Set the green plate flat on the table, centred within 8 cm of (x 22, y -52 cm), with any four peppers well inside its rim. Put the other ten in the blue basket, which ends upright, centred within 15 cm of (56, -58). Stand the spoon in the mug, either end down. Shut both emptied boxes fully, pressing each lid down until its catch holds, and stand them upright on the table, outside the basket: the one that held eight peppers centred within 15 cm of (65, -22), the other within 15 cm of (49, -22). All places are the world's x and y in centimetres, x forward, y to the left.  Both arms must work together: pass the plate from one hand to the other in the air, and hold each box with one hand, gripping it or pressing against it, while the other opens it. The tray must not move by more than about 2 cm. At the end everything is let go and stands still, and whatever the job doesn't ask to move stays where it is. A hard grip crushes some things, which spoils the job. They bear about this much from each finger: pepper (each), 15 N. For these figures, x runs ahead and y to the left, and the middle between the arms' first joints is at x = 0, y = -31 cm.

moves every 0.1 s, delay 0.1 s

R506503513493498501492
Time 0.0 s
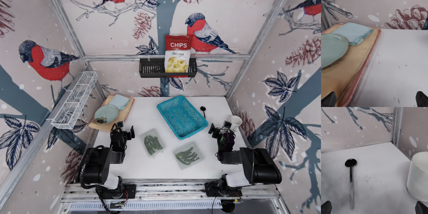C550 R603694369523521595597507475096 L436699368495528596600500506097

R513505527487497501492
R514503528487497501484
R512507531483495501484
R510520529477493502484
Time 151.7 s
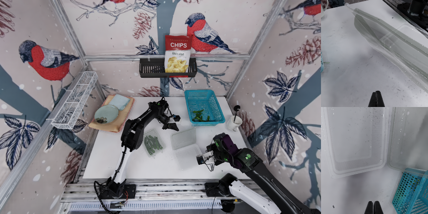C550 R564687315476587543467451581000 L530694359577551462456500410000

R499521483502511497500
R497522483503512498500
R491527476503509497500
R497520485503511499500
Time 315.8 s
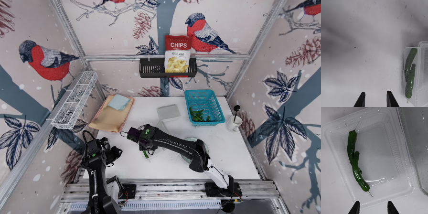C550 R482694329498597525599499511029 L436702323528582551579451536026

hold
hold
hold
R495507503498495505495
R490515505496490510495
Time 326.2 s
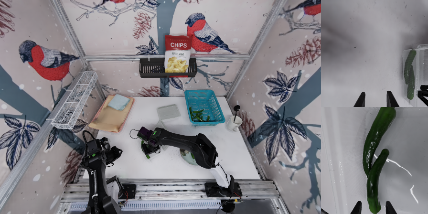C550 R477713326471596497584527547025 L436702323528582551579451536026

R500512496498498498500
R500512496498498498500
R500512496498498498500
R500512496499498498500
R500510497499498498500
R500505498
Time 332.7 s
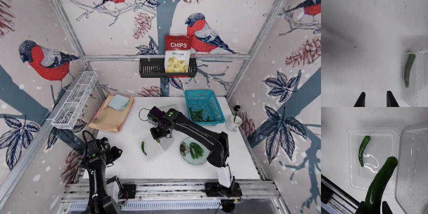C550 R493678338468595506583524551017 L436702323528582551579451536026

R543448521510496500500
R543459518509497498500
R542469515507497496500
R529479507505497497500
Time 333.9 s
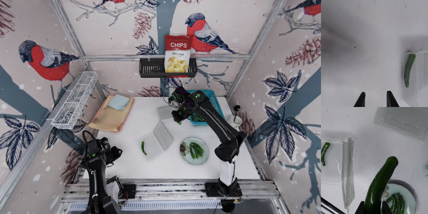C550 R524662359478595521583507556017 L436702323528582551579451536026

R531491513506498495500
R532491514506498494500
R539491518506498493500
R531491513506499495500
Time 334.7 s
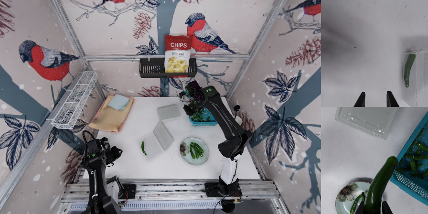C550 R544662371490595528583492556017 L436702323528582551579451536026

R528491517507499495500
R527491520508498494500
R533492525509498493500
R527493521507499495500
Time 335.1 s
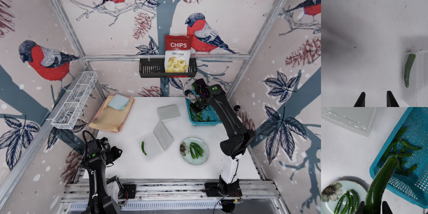C550 R556661378496594533582484555017 L436702323528582551579451536026

R525499521505498495500
R524506522504497494500
R530512527503498494500
R522512522502499495500
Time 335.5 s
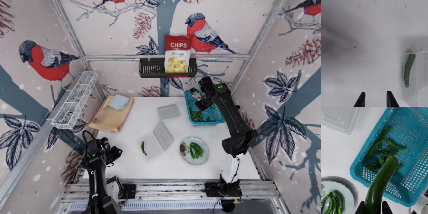C550 R564661382500593536581479555017 L436702323528582551579451536026

R520522520499498495500
R517529518497497495500
R520536520495497495500
R517529517497499496500
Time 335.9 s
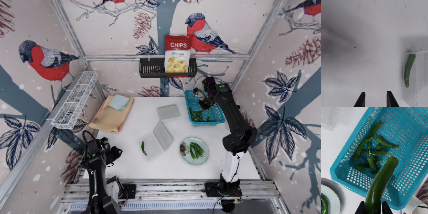C550 R572667387505594535579475556017 L436702323528582551579451536026

R517529517497499496500
R517529516497498496500
R521534519496498495500
R518530515496499496500
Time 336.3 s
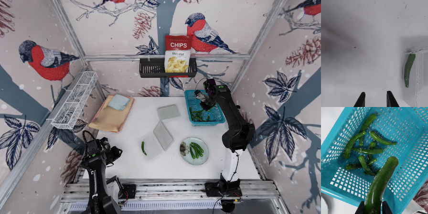C550 R579677393509595530578475558017 L436702323528582551579451536026

R518531514495499495500
R518531515495498495500
R522535517495498495500
R518526515497499496500
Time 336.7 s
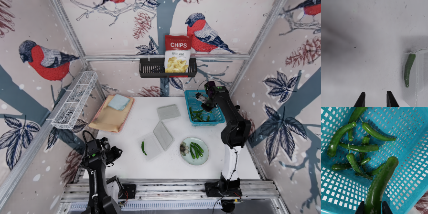C550 R584686396513596524576475560017 L436702323528582551579451536026

R518523516498499496500
R518522518498498496500
R521528521497498495500
R517525515497499496500
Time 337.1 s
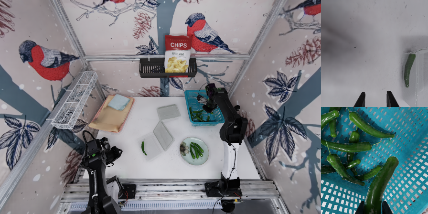C550 R590694400516597520575475561017 L436702323528582551579451536026

R513530509498499497500
R508532507499499498500
R505531507
R504536506
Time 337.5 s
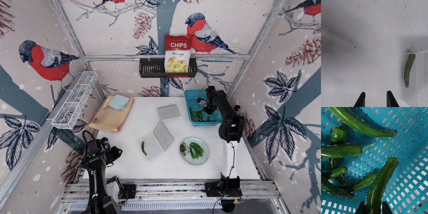C550 R595704402519597517574475563017 L436702323528582551579451536026

R503543505
R501538503
R501524505501500499514
R501510507502500499511
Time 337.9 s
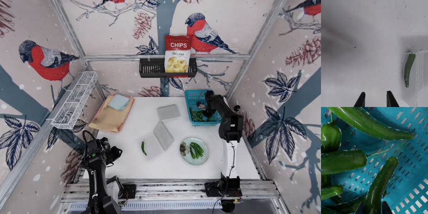C550 R595715403519597516573475563023 L436702323528582551579451536026

R500506505502500499505
R500507501
R496486497500501500500
R492463493
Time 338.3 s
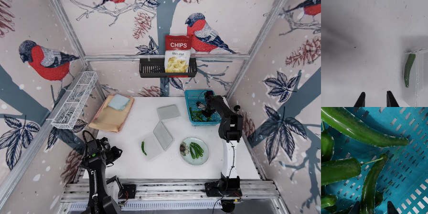C550 R596715404520596518573473563029 L436702323528582551579451536026

R480445486501503502500
R470434480504505504500
R458431471505505505500
R453429468506506506500
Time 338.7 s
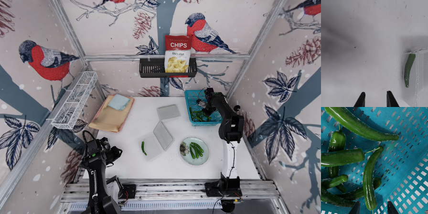C550 R590701401519596520575473560029 L436702323528582551579451536026

R454433466506507506500
R457439465504508506500
R457442465504509506500
R456441465505509507500
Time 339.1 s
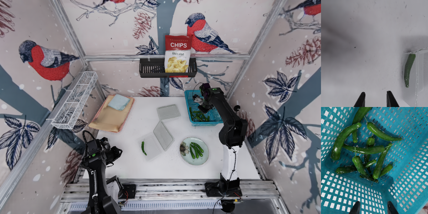C550 R578686393516596524578473557029 L436702323528582551579451536026

R457451464504509507500
R460461464503509508500
R463470465502509507500
R463479466502509508500
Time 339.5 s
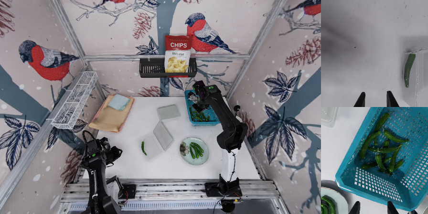C550 R564674385512596527582475552029 L436702323528582551579451536026

R461483466502509508500
R461486466502509509500
R472488476502507507500
R473490476502507507500
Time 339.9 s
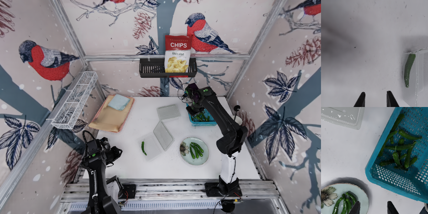C550 R551671375508596527586480547029 L436702323528582551579451536026

R470491475502508507500
R463490471503508508500
R470488478503506507500
R471488479504507508500
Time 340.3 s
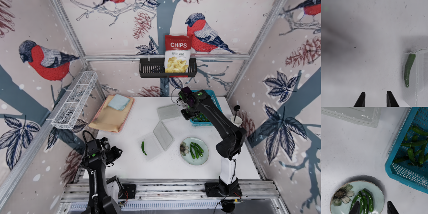C550 R541671368505596526588483544029 L436702323528582551579451536026

R470488478504508508500
R465488474504508509500
R470487479503506508500
R472488480503507508500
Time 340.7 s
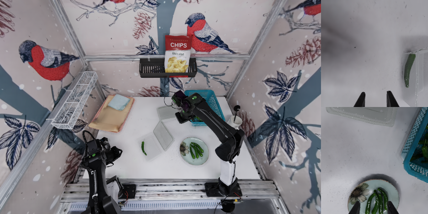C550 R532671361502596527591487540029 L436702323528582551579451536026

R471488479503508508500
R465488475503508509500
R471488479504506508500
R471489481504507508500
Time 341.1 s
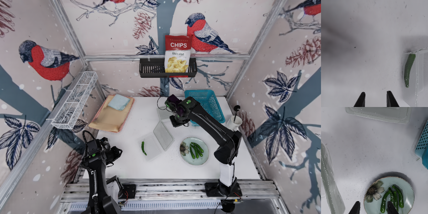C550 R524671356499596527593491536029 L436702323528582551579451536026

R470489481504508508500
R465491478503509508500
R471491482503506507500
R472499484502507505500
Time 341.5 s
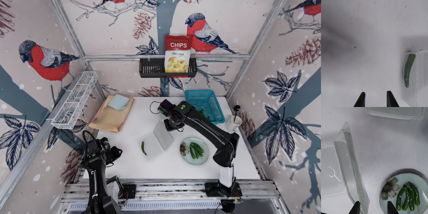C550 R513669347493596529595497532029 L436702323528582551579451536026

R472509485501508503500
R466515483501508503500
R471510486501506503500
R472512487501506503500
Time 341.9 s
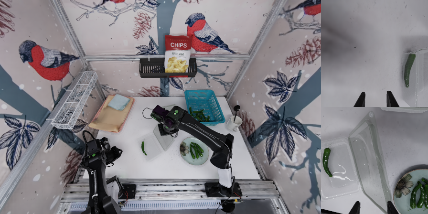C550 R505674341494596528596498528029 L436702323528582551579451536026

R473515488501507502500
R469520485501508501500
R474515487501506501500
R473516487501506502500
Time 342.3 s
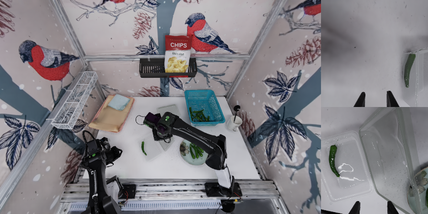C550 R499680338496596526597498524029 L436702323528582551579451536026

R473515488501507502500
R470517486501507502500
R474515487501505502500
R479513487501505501500
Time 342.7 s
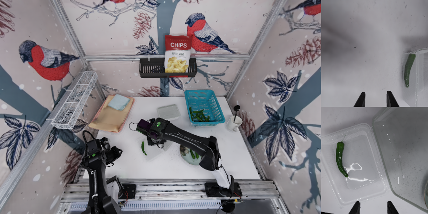C550 R491687332497597525598498520029 L436702323528582551579451536026

R482509491501505502500
R482509492501504501500
R484509491501504501500
R486507491501503500500
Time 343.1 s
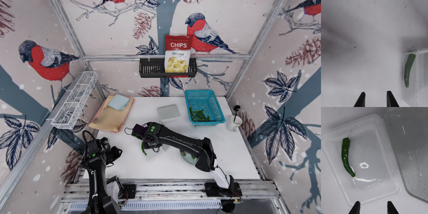C550 R487690330497597524598498518029 L436702323528582551579451536026

R489505492
R490504493
R492504493501502500500
R492504493
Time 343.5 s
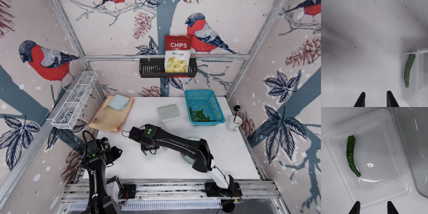C550 R483693328497597524599499516029 L436702323528582551579451536026

R492504494501502500500
R494503495
R495501496
R497500496
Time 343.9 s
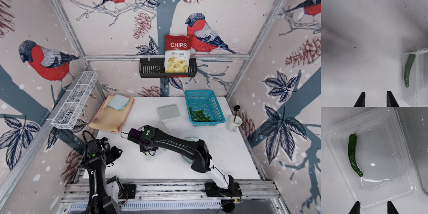C550 R482694328497597524599499515029 L436702323528582551579451536026

R497499496
R497500496
R497500496
R498500497
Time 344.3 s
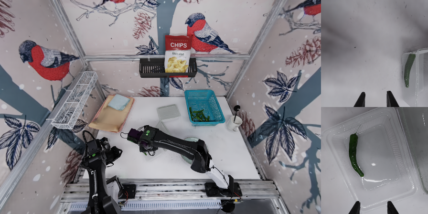C550 R482694327497597524599500515029 L436702323528582551579451536026

hold
hold
R502500501
hold
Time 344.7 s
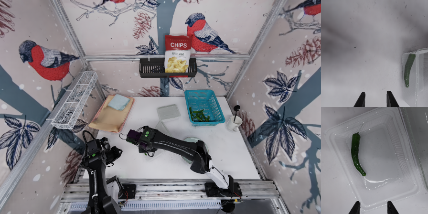C550 R481694327497597525599500514029 L436702323528582551579451536026

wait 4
R493509510496499504500
R486519520492497509500
R485519519492497510500
R481523525491496513500
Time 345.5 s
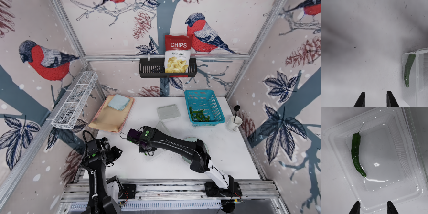C550 R480697330494597521599503514029 L436702323528582551579451536026

R477526524489493514500
R478523517490493513500
R478526517490493513500
R478521515492493513500
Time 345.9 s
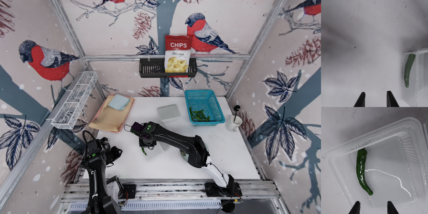C550 R476703336486598513598512515029 L436702323528582551579451536026

R477521514492493513500
R482518511493494511500
R484515508495495509500
R486509505498496508500
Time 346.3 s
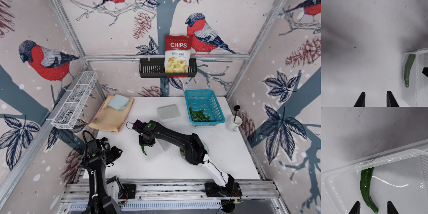C550 R472712340478597505596521517029 L436702323528582551579451536026

R487508503499497507500
R489510503499497506500
R492513501498497504500
R494515501498498503500
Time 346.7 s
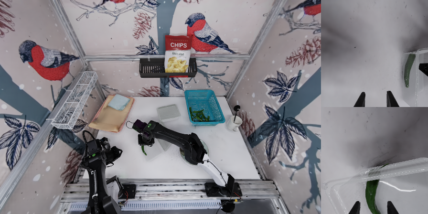C550 R470713341474596506595524519029 L436702323528582551579451536026

R495515501498498503500
R495514501498498503500
R495511501498498503500
R496508501499498503500
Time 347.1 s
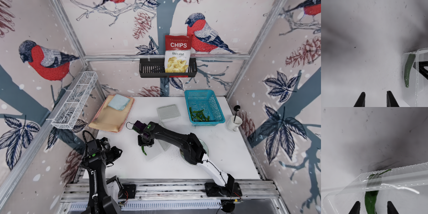C550 R469716341474596505595525519029 L436702323528582551579451536026

R497506501499498503500
R498505501499498503500
R497502501499498503500
R497501501499498503500
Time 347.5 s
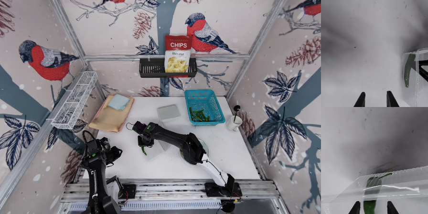C550 R469717341474596505595525519029 L436702323528582551579451536026

R497500501499498503500
hold
hold
R500497501
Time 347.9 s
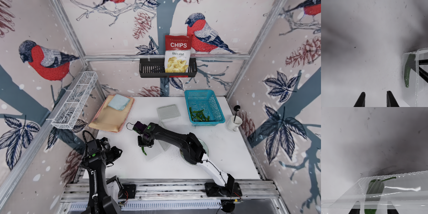C550 R468718341472596503594527520029 L436702323528582551579451536026

R500497501
R500498500
R500498500
R500498500
R500498500
R499503500
R497509499
R496514499
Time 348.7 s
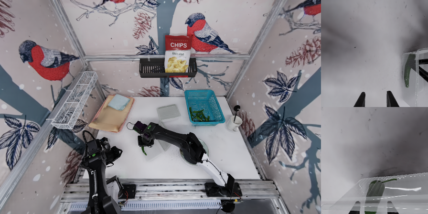C550 R468718341471596503594528521029 L436702323528582551579451536026

R495518499
R495516498500501499495
R497515498500501499495
R498515497499501498495
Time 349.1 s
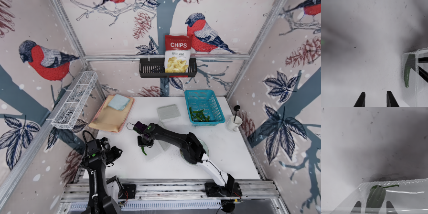C550 R467720342470595504594529521025 L436702323528582551579451536026

R499513497499501498495
R499512497499501499495
R499511497499501499495
R500510498499501499495
